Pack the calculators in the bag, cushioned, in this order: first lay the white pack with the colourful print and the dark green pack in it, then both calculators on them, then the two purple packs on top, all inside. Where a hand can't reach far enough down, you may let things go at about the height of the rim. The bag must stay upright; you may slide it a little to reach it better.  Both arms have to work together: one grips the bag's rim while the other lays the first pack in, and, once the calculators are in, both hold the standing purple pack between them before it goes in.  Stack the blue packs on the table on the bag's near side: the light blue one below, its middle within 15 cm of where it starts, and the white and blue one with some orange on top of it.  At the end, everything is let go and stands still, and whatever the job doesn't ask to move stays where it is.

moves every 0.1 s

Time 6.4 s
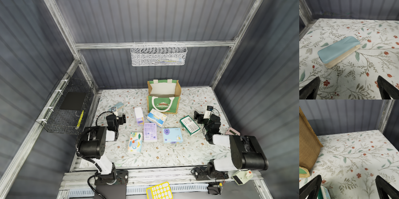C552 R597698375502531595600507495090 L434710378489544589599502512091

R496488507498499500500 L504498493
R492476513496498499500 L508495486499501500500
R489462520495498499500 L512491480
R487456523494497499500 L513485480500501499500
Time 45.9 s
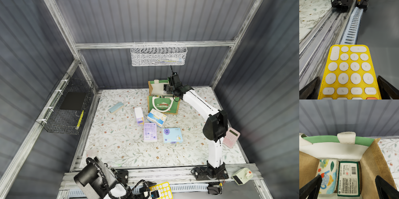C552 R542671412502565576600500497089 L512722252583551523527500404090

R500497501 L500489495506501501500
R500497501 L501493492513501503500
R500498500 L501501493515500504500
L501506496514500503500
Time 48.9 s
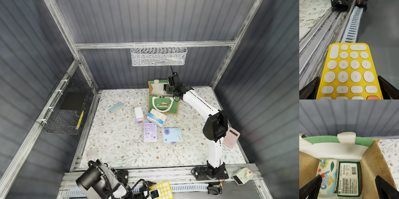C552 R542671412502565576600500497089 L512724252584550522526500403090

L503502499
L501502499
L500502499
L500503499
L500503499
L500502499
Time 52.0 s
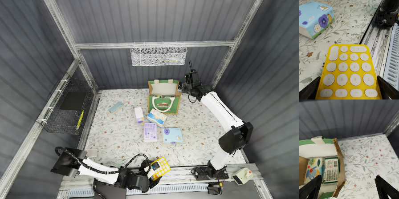C552 R566654398512563577599500484089 L511709283572556541550500413087

R525513487500507500500 L513454535504493494490
R518512492499506500500 L511462525504495494490
R518513491499506500500 L511461525504495494490
R520513491500506500500 L510458528504495493490
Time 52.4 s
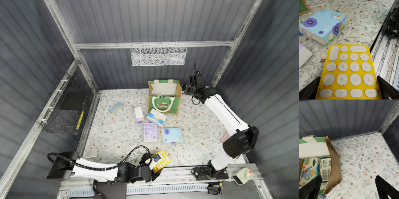C552 R572654394515563576598500480089 L512704292567558546556501417087

R524516487499507500500 L511450537505492492490
R520513490499506500500 L512453529505494491490
R518512491500506500500 L513453528506495491490
R519515490500506500500 L511454531506494492490
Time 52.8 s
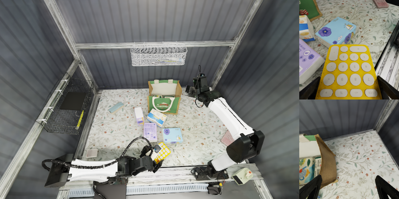C552 R578656391518562576597501476089 L512697301563558552563500422087

R523519487499507500500 L511449538506492492490
R519516490499506500500 L511453530506494492490
R518515491500506500500 L511454530507495492490
R518517490500506500500 L510455532507494493490
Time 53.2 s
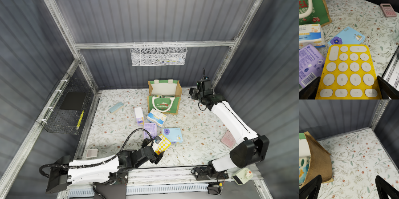C552 R583658387521562575596501472090 L513689310559558556569500427087

R522520487499506499500 L510451539507492494490
R518517491499505499500 L510453532507494493490
R518517490499506500500 L510452532508494492490
R519519489499506500500 L508454534507493493490
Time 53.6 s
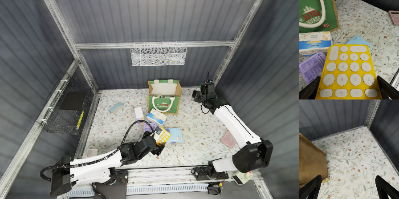C552 R589661383524562575595501468090 L514682320555558561574500433087

R522523486498506499500 L508452539508492494490
R526526483499507499500 L509448542508491493490
R528527482499507500500 L508448542509491493490
R531530480499508500500 L507450543509491494490
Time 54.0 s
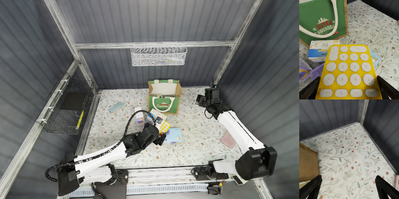C552 R598666377530562572592501461090 L515675331548558565580500441087

R530530480499507500500 L506451544509490494490
R528531481499506500500 L506452545509490494490
R526532481499505500500 L506453546509490495490
R525532482499505500500 L505454547509490495490
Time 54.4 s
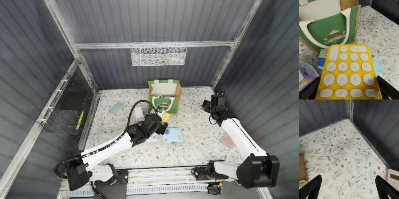C552 R608674370537562569588500453090 L516668344542558570586500449087

R525532482499504500500 L504455547509490495490
R525532482499504500500 L503457548509489495490
R525533482499504501500 L503458548509489495490
R524533482499504501500 L503461549509488495490
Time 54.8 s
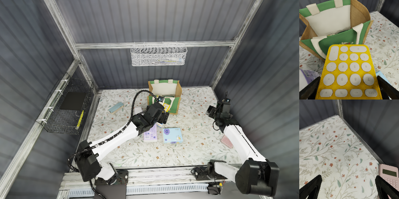C552 R618682363542562566584500446090 L517663358535559573590500457087

R523533482499504501500 L501462550510488496490
R523533482499503500500 L500465551510487496490
R523533482499503500500 L499466552510487496490
R523533482500503501500 L499468553510487496490
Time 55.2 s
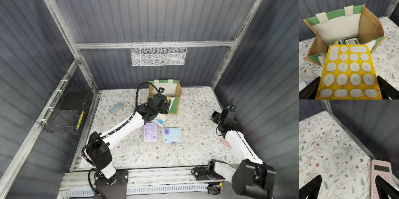C552 R627690356547563562580500440090 L518661372527559576594501466087

R523532482500503501500 L499470552510487496490
R523531482500503501500 L499473552510487496490
R523530482500503500500 L498475551510487496490
R523530482500502500500 L498478551510487497490
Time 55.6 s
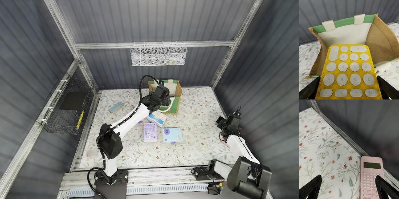C552 R637698349552563558575500434090 L519661387520559578597501475087

R523531482499502501500 L497480551510486497490
R513525489 L497478537510489497490
R511524491499499501500 L496479533510490497490
R510524491499499501500 L496478531510491497490
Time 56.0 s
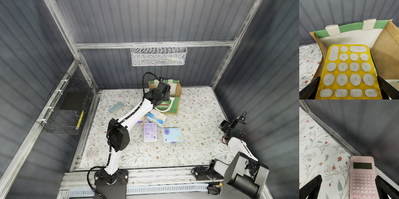C552 R644702344555562556572500431090 L519664397513559579598502482087

R512526488499500502500 L497476534511491497490
R507523490 L496477527510492497490
R504519493499499502500 L495479523509492498490
R502518494 L496478521510493498490
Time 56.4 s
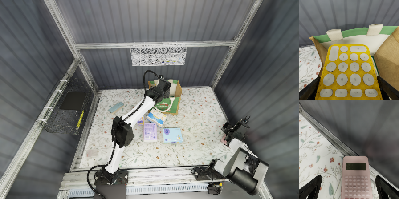C552 R649705342556562555570500429090 L519666403510559580599502486087

R503521492498500502500 L497476522511493497490
R501522492497500503500 L496478521510493497490
R500520493497499503500 L496477520510493497490
R500519493498499503500 L496476519510494498490
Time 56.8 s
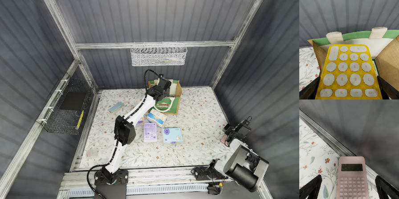C552 R651707340558562554569499427090 L519667406508559580599501489087

R500519492498499503500 L496477518510494498490
R499521492498499503500 L496477518510494498490
R497519494498499503500 L496476516510494498490
R495518496498499503500 L495476513510495498490
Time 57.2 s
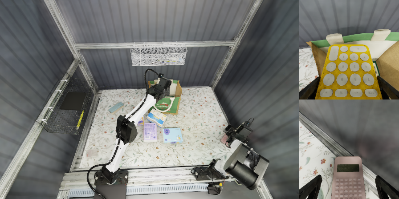C552 R653708339558561553568499427090 L519668409507559580599502490087

R494516497498498503500 L495474511510495498490
R493516496498498504500 L495474511511495498490
R493517496497499504500 L496473510511495498490
R493517496497499504500 L496473511511495497490
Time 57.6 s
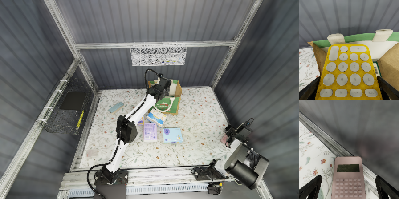C552 R653709339558562553568499427090 L519667409505559581600503491087

R494514496497499503500 L497474510510496497490
R496508498 L499477508509498497490
R498502500 L501480506507499497490
L501486503504500498490
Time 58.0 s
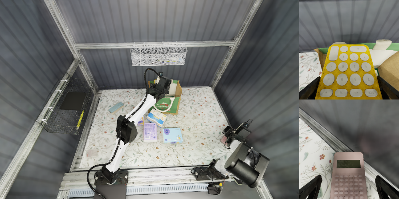C552 R652712338556564552569499427090 L518663411504553585600501495087

L500491501
L500494500
hold
hold
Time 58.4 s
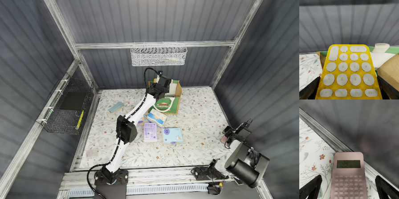C552 R652712338556564553569499427090 L518662412504551586600501495087

L501500498
L501500498
L501500498
hold
L501500498
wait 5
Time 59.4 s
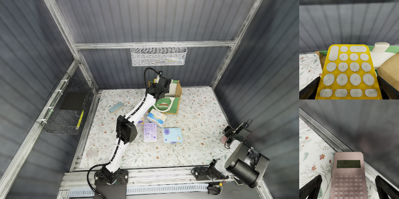C552 R652712338556564553569499427090 L518662412505552585600501494087

hold
L500498499
L500498499
R501506499503500503500 L500499499
R501512498506499506500 L499501499501499500490
R501519497509498509500 L499508499
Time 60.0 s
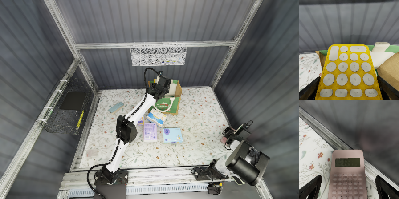C552 R652715336554566553569503427090 L518662411505552585600501494087

R500518500511498509500 L499514500
R500509505511497506500 L499514502
R499504510510497503500 L500508504
R500501511508498500500 L500501503503499499490
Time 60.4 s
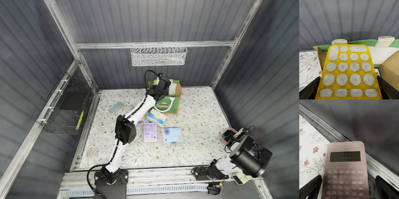C552 R651722335548567557569512429090 L518666411504553585600502494087

R500502509506499499500 L500498503503499499490
R499501508504500498500 L500500502502499499514
R499498509502500497500 L499500502502499500505
R498498509501500497500
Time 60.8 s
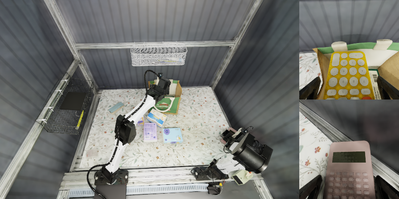C552 R650723337548565560570513430090 L518665412505551586600500494090

R499501506496501493500 L498502501
R501505502491502490500 L499506500
R502504501492502491500 L499509500
R503502498494502494500 L500509499
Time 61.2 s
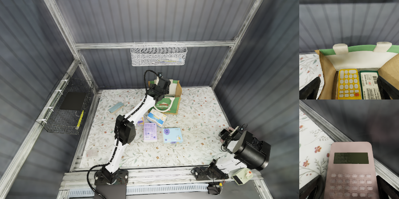C552 R650724339552564556571503430090 L518664412504550587600500495090

R503501497497502497500 L500507499
R501500498498502498500 L500506500
L500506500
L500506500
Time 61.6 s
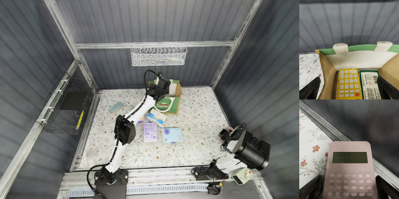C552 R650724338554565554571500429090 L518664412504550587600500495090

L500506500
L500506500
L501505500
L501505500
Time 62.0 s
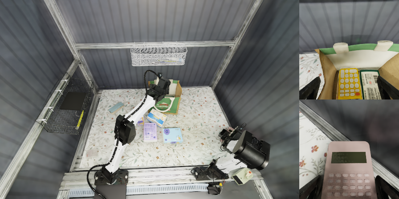C552 R650724338555564553570499429090 L517665412504550586600501495090

L501504500
L501503501
L501503501
L501503501
L501502501
L501502501
L501502501
L501502501
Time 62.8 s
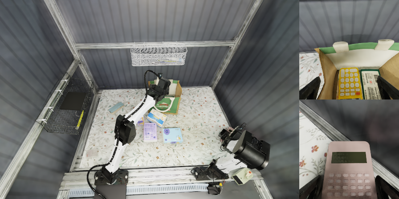C552 R650724338555564553570499429090 L517665412504551586600501495090

hold
hold
L500498500
L500498500
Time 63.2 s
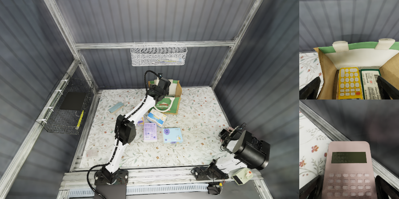C552 R650724338555564553570499429090 L517666412503551586600502495090

R500500500501500500460 L500498500
R500500500501500500460 L500498500
R494488503501498500460 L499486497
R487476505501496500460 L498473494500500499500
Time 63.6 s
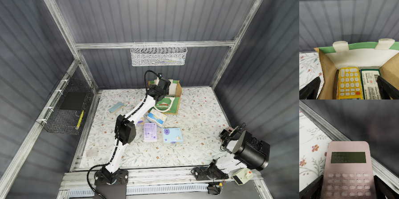C552 R649723338554564554571499429081 L517664411504551586600501495090

R479467512501491500460 L496472486498499499500
R476466518502488500490 L493480480497498499500
R473472520500486501490 L490496473493498501500
R481482515498489502490 L491496475494498501500
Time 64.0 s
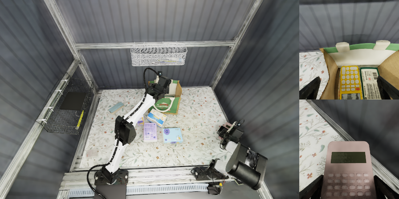C552 R642713343549562561578500437081 L517661408503554584600502495090

R481478517499488501490 L488485473497498499500
R480473520500487500490 L486478472498497498500
R475465525502484499490 L484477469498497498500
R482468522503486498490 L487478475499497497500
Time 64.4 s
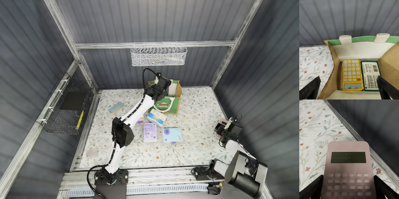C552 R634707348540563567585501448081 L514659402502557582600502496090

R482469521503487498490 L487484474498497498500
R479469521502486499490 L485488473497496498500
R473463525502483499490 L484491469496496499500
R481465522503487498490 L486489474497496499500
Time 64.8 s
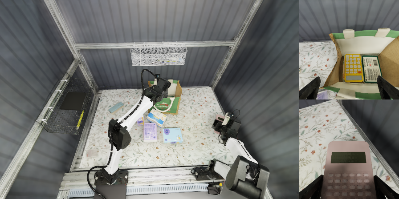C552 R627701353530563572591502460081 L512658395501560580600502498090

R480465521504487498490 L485488474498496498500
R477467520503486498490 L483490473497496498500
R472462524503484498490 L480493470496496498500
R480463521504487498490 L484490475497496498500
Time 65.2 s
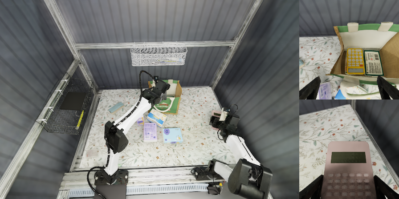C552 R620694359521562576596502472081 L509658389499563578600501500090

R479463521504487498490 L484492475497496498500
R477465520503486499490 L483496474497496498500
R471463524503483499490 L480501471495496499500
R478468520503487499490 L483497476497496499500
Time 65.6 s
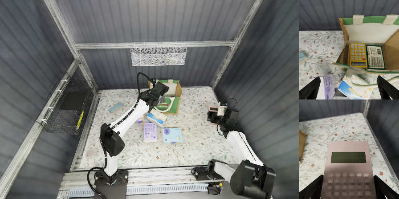C552 R612685364511560579599502484081 L506659383498566575600501503090

R477469520503487499490 L484497477497496498500
R474470520503486499490 L483501476497496498500
R469465524503483499490 L480505473495495499500
R476468520504486499490 L483501477496496499500
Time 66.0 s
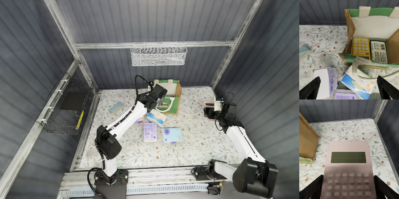C552 R604679370501560580600502497081 L502661378496569572600501506090

R476468519504486499490 L481504476496496498500
R473469520503486500490 L477512472495495498500
R478474517503488500490 L480510476495496498500
R475471518504487500490 L480511478495495497500
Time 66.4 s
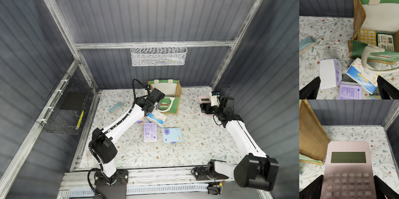C552 R597673375492559580600503508081 L497665372493573568600502509090

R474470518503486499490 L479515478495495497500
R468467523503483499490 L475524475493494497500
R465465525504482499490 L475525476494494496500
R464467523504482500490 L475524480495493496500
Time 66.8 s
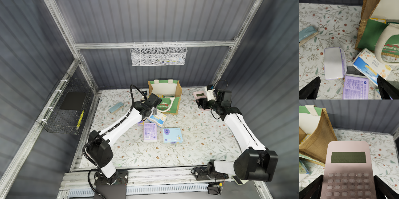C552 R588666382481559578597502522081 L491674365489578562599503513090

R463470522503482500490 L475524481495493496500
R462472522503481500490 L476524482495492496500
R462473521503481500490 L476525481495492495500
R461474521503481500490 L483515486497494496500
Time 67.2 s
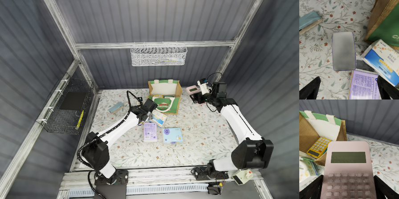C552 R577661389468559574593502538081 L484684360486582555598504519090

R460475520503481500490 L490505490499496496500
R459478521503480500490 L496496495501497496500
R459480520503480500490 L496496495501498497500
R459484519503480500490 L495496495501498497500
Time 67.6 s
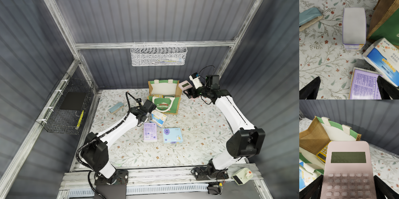C552 R565656396456558568585502553081 L483685360486583555598503520090

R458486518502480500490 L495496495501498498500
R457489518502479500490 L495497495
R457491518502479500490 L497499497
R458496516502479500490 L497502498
